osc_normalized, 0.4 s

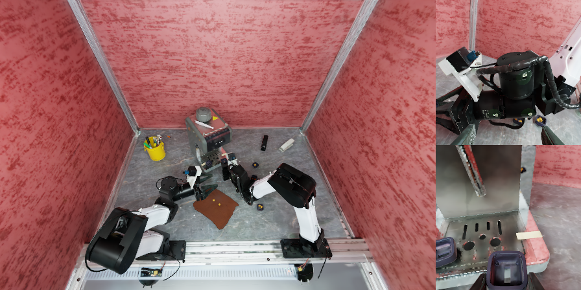R 399 21 74, 89 34 -29, 36 -93 2, 30. L 231 92 187, 37 -93 -3, -91 -37 19, 54. Camera -139 79 870, 64 -2 -77, -2 -100 1

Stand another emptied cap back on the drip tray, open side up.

[-0.002, -0.003, -0.004, 0.003, 0.003, 0.001, 0.60, 0.002, 0.002, 0.003, -0.001, -0.004, 0.002, -0.14]
